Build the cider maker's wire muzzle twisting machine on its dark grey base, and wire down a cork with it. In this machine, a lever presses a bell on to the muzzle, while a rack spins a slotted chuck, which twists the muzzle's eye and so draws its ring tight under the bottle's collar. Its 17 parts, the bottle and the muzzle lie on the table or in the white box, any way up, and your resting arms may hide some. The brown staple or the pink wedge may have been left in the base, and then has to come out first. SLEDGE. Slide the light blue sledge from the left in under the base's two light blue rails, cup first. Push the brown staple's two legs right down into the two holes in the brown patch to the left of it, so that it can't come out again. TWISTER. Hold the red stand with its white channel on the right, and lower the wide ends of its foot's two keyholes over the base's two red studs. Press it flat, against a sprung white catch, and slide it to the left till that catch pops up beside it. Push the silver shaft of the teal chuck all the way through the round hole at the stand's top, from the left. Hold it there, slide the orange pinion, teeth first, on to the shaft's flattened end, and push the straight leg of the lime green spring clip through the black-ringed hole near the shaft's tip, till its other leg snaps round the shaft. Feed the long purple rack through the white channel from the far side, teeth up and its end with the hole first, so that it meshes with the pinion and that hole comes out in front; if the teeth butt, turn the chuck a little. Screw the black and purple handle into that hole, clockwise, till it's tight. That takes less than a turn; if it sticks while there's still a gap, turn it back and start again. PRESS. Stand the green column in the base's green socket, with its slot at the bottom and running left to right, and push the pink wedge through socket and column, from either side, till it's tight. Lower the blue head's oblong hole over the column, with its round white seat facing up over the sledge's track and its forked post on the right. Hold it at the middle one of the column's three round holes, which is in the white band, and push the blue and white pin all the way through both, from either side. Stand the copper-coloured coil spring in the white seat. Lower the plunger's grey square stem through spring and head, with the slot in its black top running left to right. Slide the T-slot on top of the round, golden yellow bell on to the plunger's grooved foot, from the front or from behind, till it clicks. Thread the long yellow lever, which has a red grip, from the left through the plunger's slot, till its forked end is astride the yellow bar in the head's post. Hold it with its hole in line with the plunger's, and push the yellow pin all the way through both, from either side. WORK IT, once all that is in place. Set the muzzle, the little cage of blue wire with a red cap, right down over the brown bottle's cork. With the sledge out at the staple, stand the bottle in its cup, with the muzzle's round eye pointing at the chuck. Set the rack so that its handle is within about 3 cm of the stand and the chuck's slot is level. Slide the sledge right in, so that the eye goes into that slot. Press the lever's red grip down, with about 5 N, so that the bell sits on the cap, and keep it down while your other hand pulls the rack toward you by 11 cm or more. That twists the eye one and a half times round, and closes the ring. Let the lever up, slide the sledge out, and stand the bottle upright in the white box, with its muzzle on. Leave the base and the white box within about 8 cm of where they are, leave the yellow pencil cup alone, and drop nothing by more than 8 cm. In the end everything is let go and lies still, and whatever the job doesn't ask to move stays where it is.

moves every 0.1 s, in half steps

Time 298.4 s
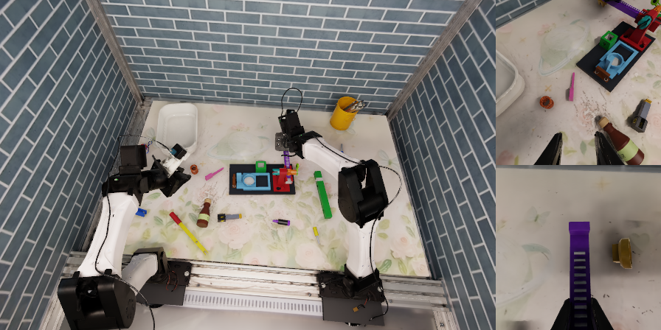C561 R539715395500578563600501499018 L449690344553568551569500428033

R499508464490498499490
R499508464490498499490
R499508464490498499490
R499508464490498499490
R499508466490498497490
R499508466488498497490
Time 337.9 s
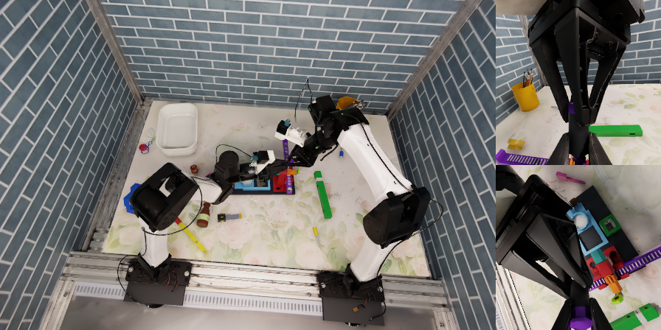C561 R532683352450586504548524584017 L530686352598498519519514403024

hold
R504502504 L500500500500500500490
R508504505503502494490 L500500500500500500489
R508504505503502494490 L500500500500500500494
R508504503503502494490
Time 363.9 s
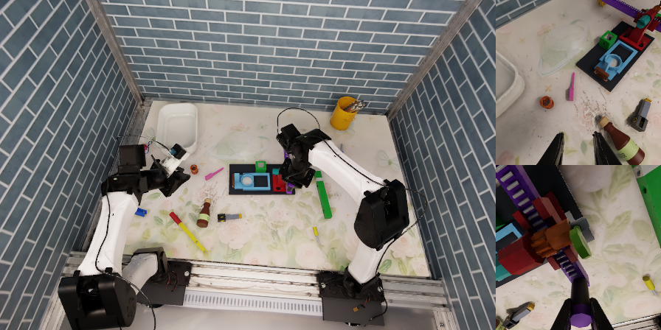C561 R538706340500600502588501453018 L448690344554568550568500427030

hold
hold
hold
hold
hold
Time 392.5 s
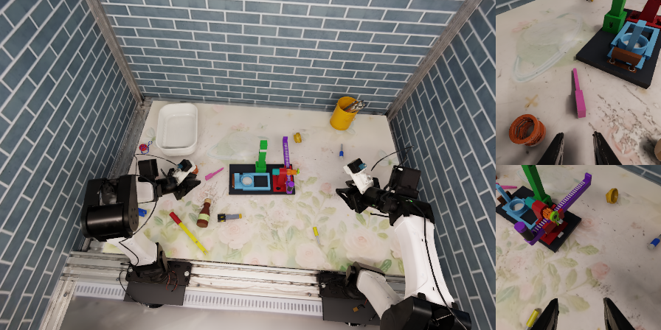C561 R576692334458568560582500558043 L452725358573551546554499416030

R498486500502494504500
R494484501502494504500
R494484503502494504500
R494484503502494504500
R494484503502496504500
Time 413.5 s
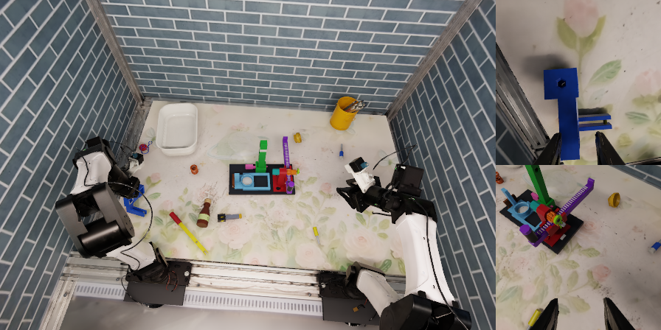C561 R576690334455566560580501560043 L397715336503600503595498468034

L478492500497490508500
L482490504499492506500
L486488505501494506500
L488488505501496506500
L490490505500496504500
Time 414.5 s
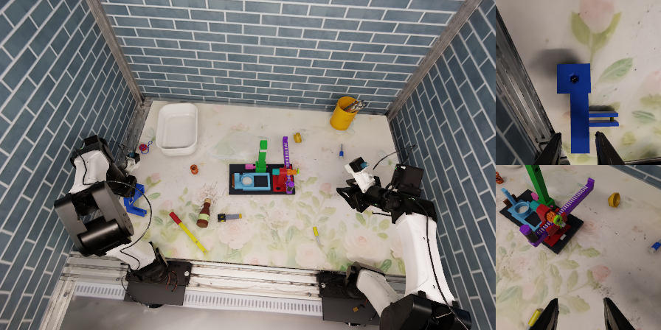C561 R576690334455566560580501560043 L395714336500600502596501471034

hold
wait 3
L499518508504500504500
L497532514506500505500
L497538516506502505500
L501542510
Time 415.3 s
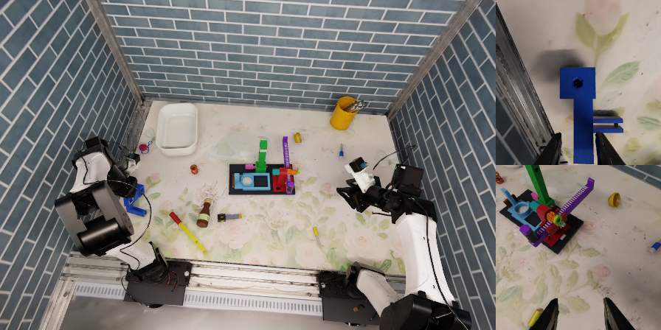C561 R576690334455566560580501560043 L394717337498600503596503472034

L503540508
L504538504
L504532502
L506530499500502500500
L508528497498502498500
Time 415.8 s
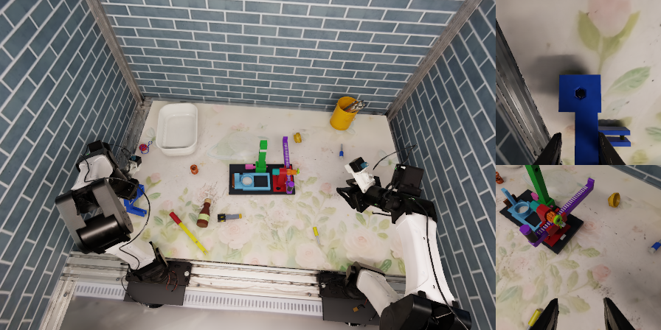C561 R576690334455566560580501560043 L393721338498600504596503472034

L510530495
L509532493496502496500
L509526493
L510520495
L510516497
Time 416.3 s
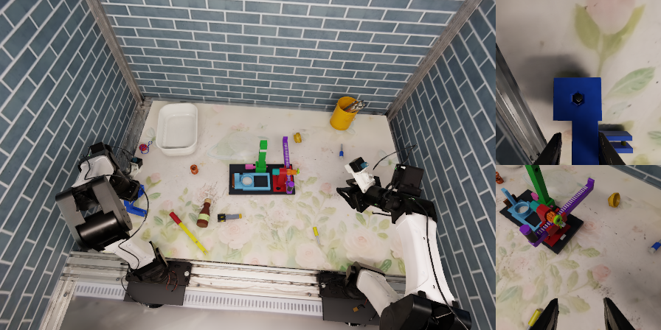C561 R576690334455566560580501560043 L394724337499600503596502472034

L510514495500502500489
L510514495498502498489
L508514495498502498494
L506510499
L506508499
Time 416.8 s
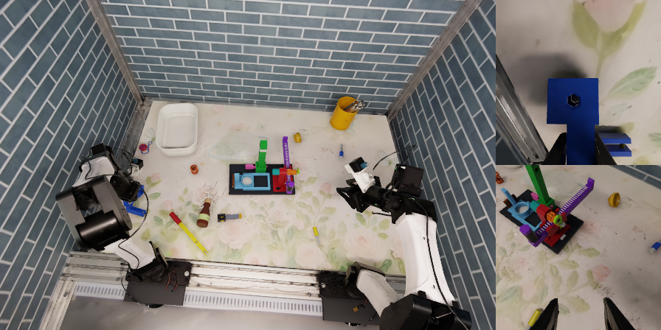C561 R576690334455566560580501560043 L394725337499600502596502472024

L506506499
L504502500500502500485
L500500500500500500485
L500500500500500500491
L500500500500500500491
L500500500500500500491
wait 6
L511470491497498494490
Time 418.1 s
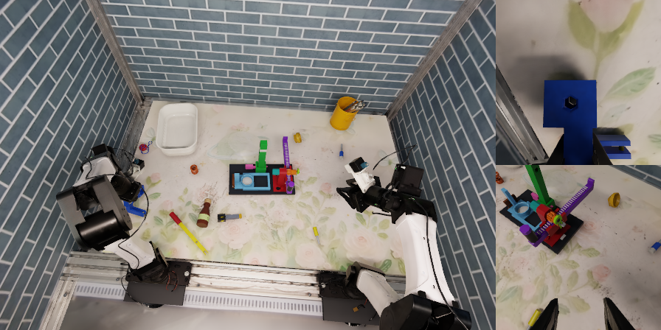C561 R576690334455566560580501560043 L395726337499600502596502472019

L523438484493494489490
L556418495496488478490
L583402513503482470490
L600410519507480465490
L602422515507480463490
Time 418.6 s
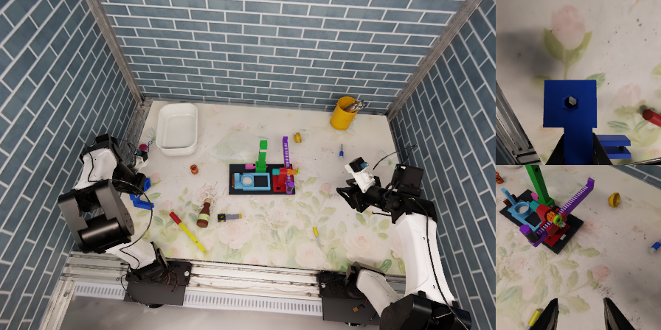C561 R576690334455566560580501560043 L405715339511599501597490477019

L597432512505478463490
L573444510504482472490
L574440516506484471490
L576436519508484471490
L586430525509484467490
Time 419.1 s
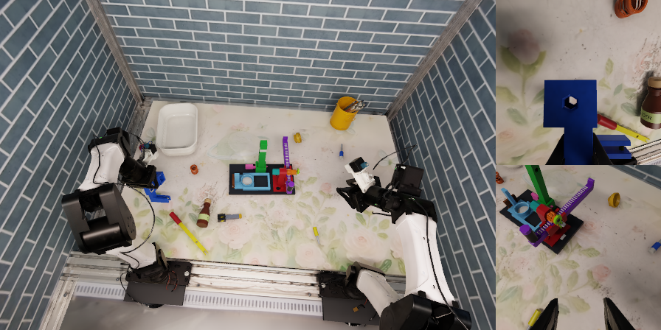C561 R576690334455566560580501560043 L420709341526596503595474485019

L568438518510486473490
L570438518510484473490
L574436520510484471490
L586428525511484467490
L568434522512488473490
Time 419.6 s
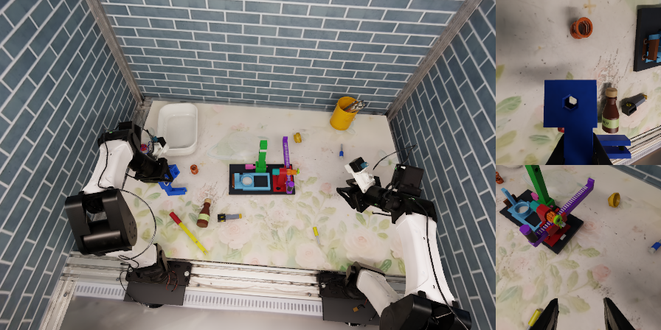C561 R576690334455566560580501560043 L433703344539592506592461491019

L568432522512486473490
L573432526512484471490
L585424531513484467490
L567432530514488473490
L567428532516486471490
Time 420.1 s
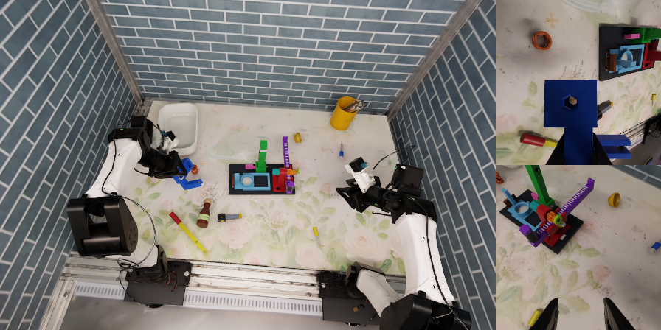C561 R576690334455566560580501560043 L446697347550586510586450497019

L571426534517486468490
L586418537517486466490
L569426532517488470490
L569424532517488468490
L573420534517486466490
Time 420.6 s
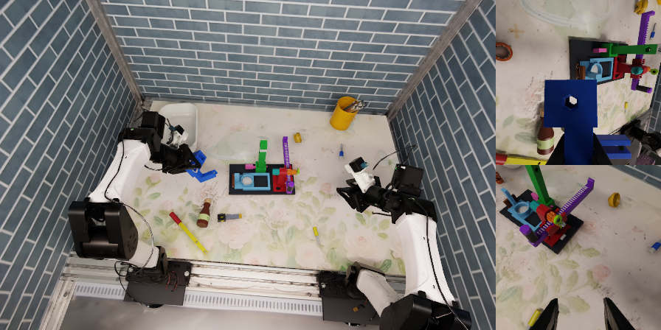C561 R576690334455566560580501560043 L459691350560578516579439502019

L585414535519486464490
L571424528517490470490
L567424528517490468490
L569426528515490467490
L573426526517490466490
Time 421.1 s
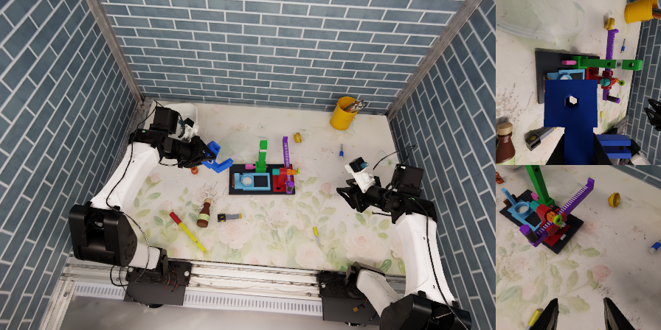C561 R576690334455566560580501560043 L472683354569569523570429505019

L582420523519492464490
L583416527519490464490
L565420527519490468490
L565420527519490466490
L564422525521490464490
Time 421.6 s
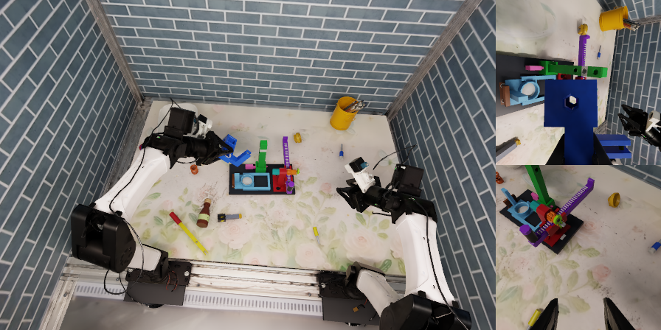C561 R576690334455566560580501560043 L486678357577558528558419507019

L568422524523490462490
L569420526525488460490
L559418529525486460490
L555418531526484458490
L549418530526484458490
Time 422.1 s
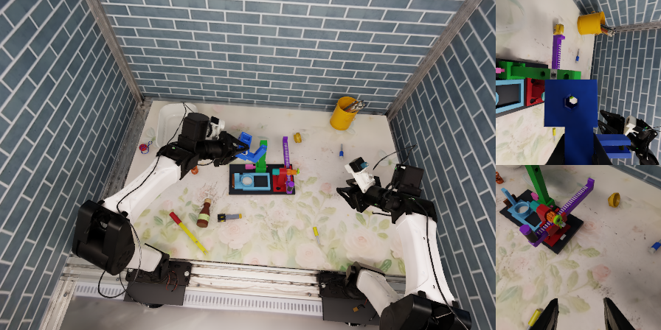C561 R576690334455566560580501560043 L499676358584543533543410509019

L545422528526484458490
L540424527526484458490
L538428527526484458490
L534434527527484460490
L532438527525484460490
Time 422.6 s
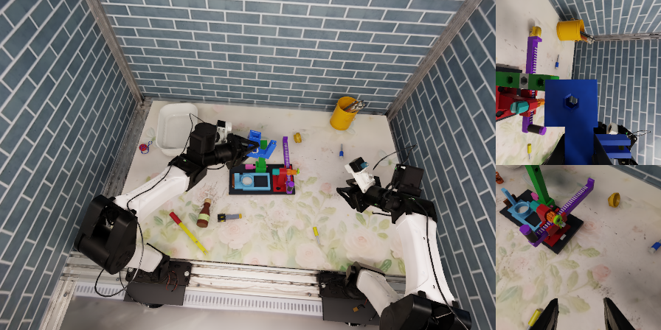C561 R576690334455566560580501560043 L507674359587527541526404509019

L528440526524484458490
L528440524524484458490
L526442520523484460490
L526444518523486462490
L521446516523488466490
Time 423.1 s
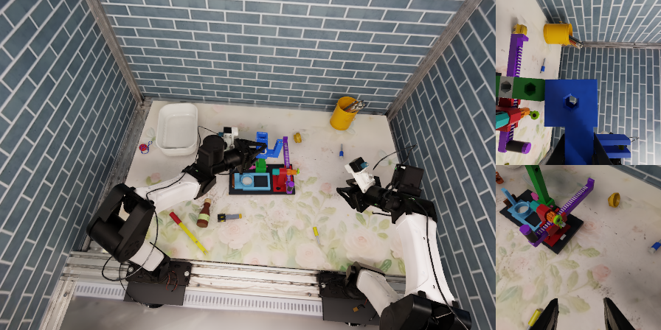C561 R576690334455566560580501560043 L514677361587514546511401509019

L517452515521488468490
L509458511520490474490
L505460510520492478490
L501466508519494482490
L499466508517496484490
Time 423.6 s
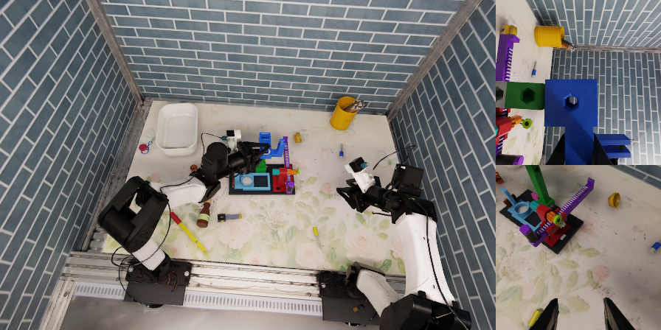C561 R576690334455566560580501560043 L517678362587505550503400506019

L499470506513496489490
L498476504511496491490
L498480504511496491490
L498486504511498493490
L498486502509498493490
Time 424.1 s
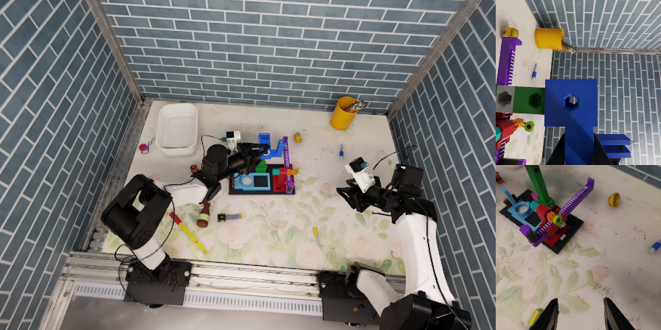C561 R576690334455566560580501560043 L516681362586505551502400506019

L498478502511498493490
L498466502513498491490
L500466502513498491490
L500466502513498491490
L500466502513498491490
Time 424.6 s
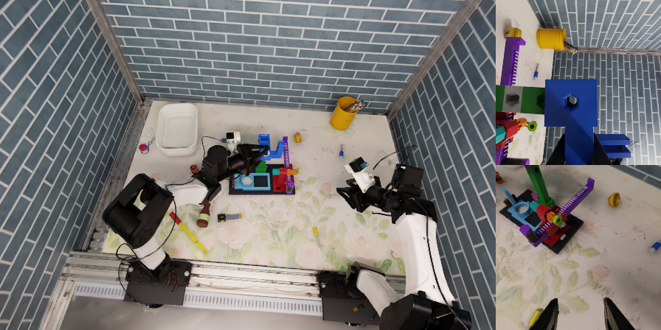C561 R576690334455566560580501560043 L516681362586505551502400506019

L500466502511500491490
L500468502511500493490
L500472502509500493490
L500482502506500495490
L500488502
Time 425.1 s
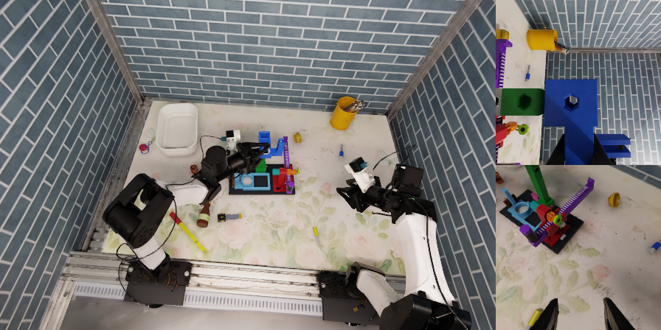C561 R576690334455566560580501560043 L516678362586499551498400501019

L500494502
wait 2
L498496502500502500490
L498496502500504498490
L498500502
L500504500
L498506502
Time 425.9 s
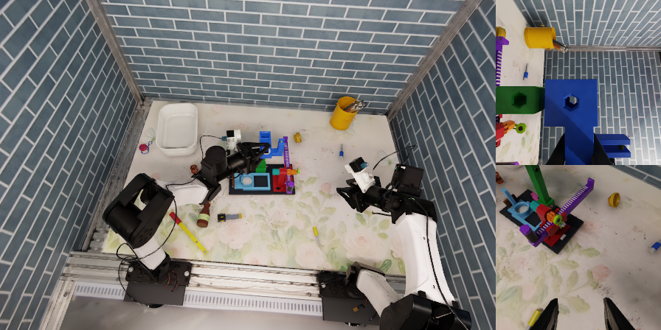C561 R576690334455566560580501560043 L517677362587498550498400501019

L498510502
L498512502
L496514502
L496518502
L496520502
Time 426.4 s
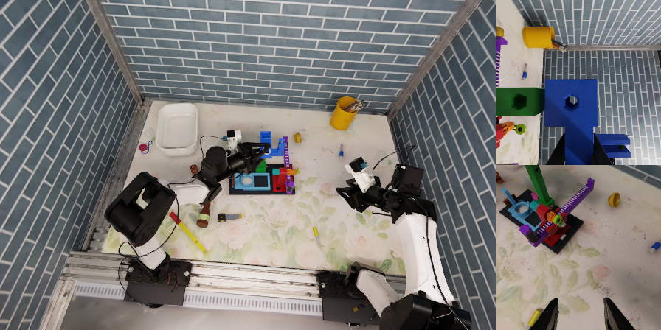C561 R576690334455566560580501560043 L517678362587497550497400500019

L496526502
L494528501496500502490
L494524501
L494522499
L494522499
L494520499
L494522499
L494522499
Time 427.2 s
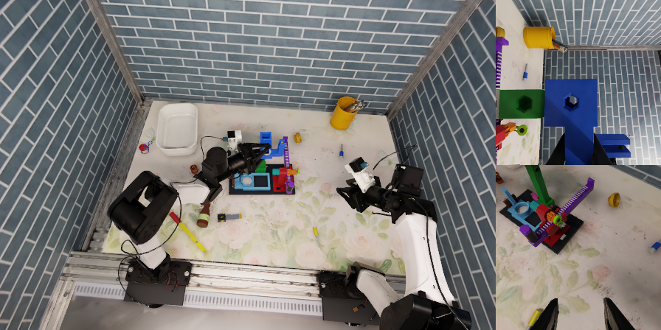C561 R576690334455566560580501560043 L517679362587497550497400500019

L494522499
L494520501
L496520500494500505490
L498520500494500505490
L498520500494500505490
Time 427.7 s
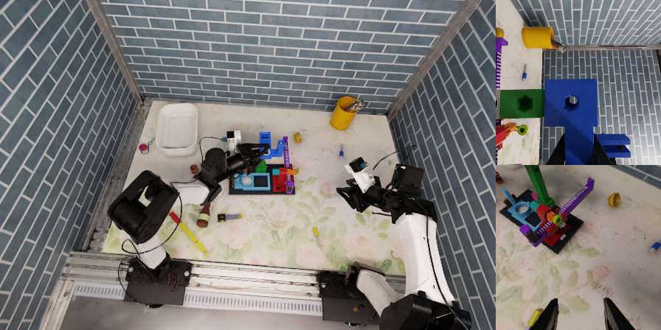C561 R576690334455566560580501560043 L517679362587496549496400499019

L498518500494500505490
L500518502494500505490
L500518502494500505490
L500518502494500505490
L500518502494498505490
L500518502494498505490
L500518502494498505490
L500516502494500505490
L500516500494500505490
L500516500494500505490
L500516502494498503490
L500516502494500503490
L500516500494500503490
L500516500494500503490
L500514500494500503490
L500514500
L500512500
L500512500
L500512500
L500512500
L500512500
L500512500
L500512500
L500512500
L500512500
L498508500
L498502498494500503490
L496496498
L494492499494500501490
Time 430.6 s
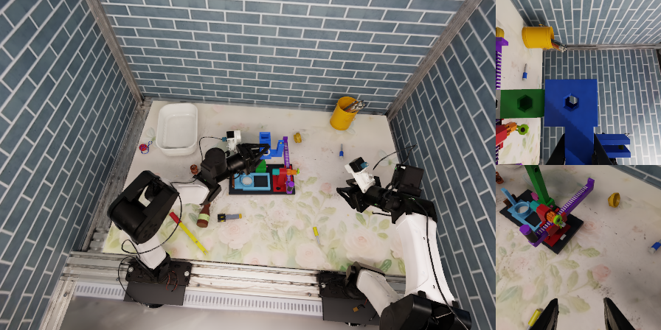C561 R576690334455566560580501560043 L517679362587496549496400499019

L494492499
L494494499
L494496501
L494500501
L494502501
L494506501
L494510501
L494514501
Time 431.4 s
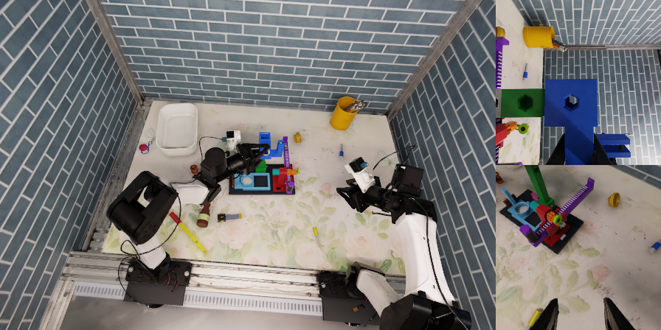C561 R576690334455566560580501560043 L517679362587496549496400499019

L494514501
L494514501
L494514501
L496514500
L496514500
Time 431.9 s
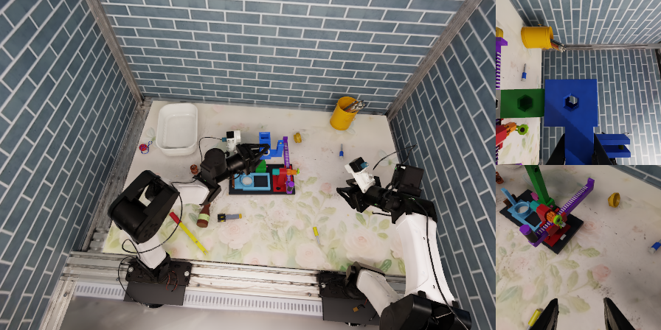C561 R576690334455566560580501560043 L517679362587495549495400498019

L496514500
L496514500
L496514500
L496514500
L496514500
L496514500
L496514500
L496514500
L496510500494498503490
L496506500494500503490
L496500500494500503490
L496494500494500503490
L496486500
L496480500496498500490
L496480500
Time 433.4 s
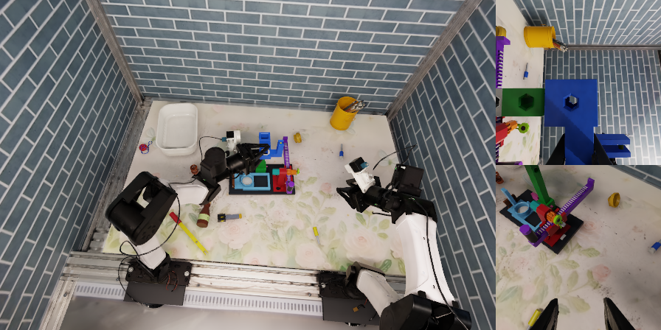C561 R576690334455566560580501560043 L516680362587499549498400502019

L496480502
L500464500507500493490
L500456498511502491490
L500454500511500491490
L500454500511500491490
L500458498511500491490
L500462498511500493490
L500466498509500493490
L500468498509500493490
L500468498509500493490
L500468498509500493490
L500468498509500493490
L500468498509500493490
L500470498509500493490
L500470498509500493490
L500470498509500493490
L500470498509500493490
L500470498509500493490
L500472500509500493490
L500472498509502493490
L500472498509502493490
L500472498509500493490
L500472500509500493490
L500474500509500493490
L500474500509500493490
L500474500509500493490
L500474500508500495490
L500474500508500495490
L500474500508500495490
L500476500508500495490
L500476500508500495490
L500474500508500495490
L500476500508500495490
L500478498509500493490
L500480498511502493490
L500484498511502493490
L500490498511502493490
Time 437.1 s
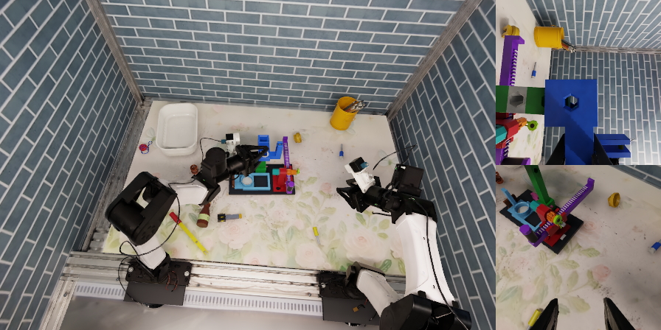C561 R576690334455566560580501560043 L516682362587502550499400506019

L500494498509502493490
L502498500509502493490
L502494500510502495490
L502490500510502495490
L502490500508502497490
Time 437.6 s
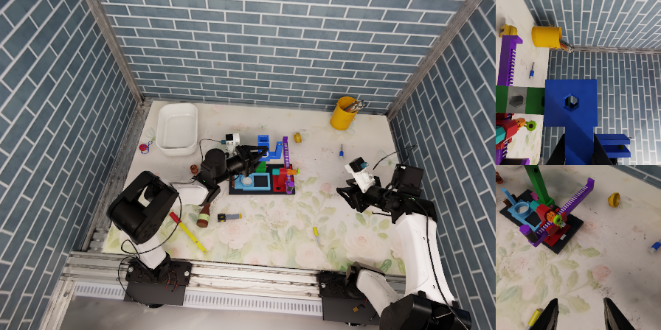C561 R576690334455566560580501560043 L516682362587500550498400505019

L502490500508502497490
L502492500508502497490
L502492500508502497490
L502492500508502497490
L502490500508502497490
L502490500508502497490
L502490500508502497490
L502492500508502497490
L502492500508502497490
L502492500508502497490
L502492500508502497490
L502492500508502497490
L500490500510500495504
L500488500511500493500
L502490498513500491508
L506490495513502491500
L506490495513502491514
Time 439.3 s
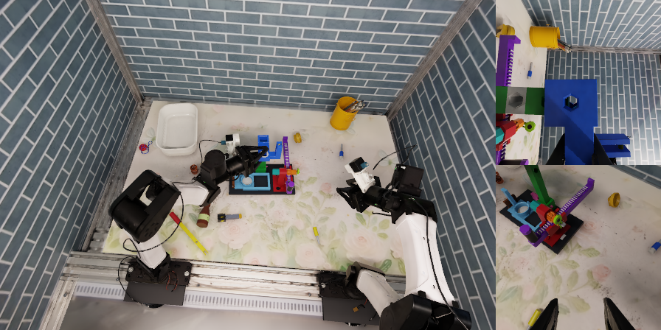C561 R576690334455566560580501560043 L516682362587498550495400504022

L506492495513502493500
L506498495511500493500
L506510497508500497492
L505512494508500497491
L505510494506500499494
